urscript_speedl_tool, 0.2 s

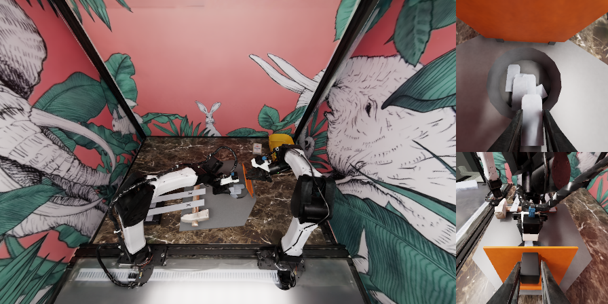R 116 610 356, -89 45 -7, -8 0 100, 24. L 7 723 337, 62 79 -1, 9 -8 -99, 29. Camera 796, 1 77 64, 100 -1 0

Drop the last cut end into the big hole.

speedl(in_tool([0.000, 0.000, 0.000, 0.00, 0.00, 0.00]), a=5) # right
rq_move(226) # right
speedl(in_tool([0.027, 0.011, 0.027, 0.00, 0.00, 0.00]), a=5) # left
rq_move(254) # left
